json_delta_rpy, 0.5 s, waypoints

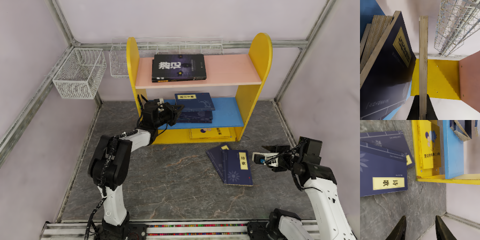R 264 -289 180, 70 33 -63, 68 -7 73, 39. L 490 55 217, 65 -76 -10, 8 -7 99, 5. Camera -134 71 872, 64 -1 -77, -2 -100 0

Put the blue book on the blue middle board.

{"right": {"position": {"x": 0.2, "y": 0.1, "z": 0.2}}, "left": {"position": {"x": -0.1, "y": 0.0, "z": -12.0}, "rotation": {"roll": 1.5, "pitch": 0.9, "yaw": 0.0}, "grip": 0.00}}
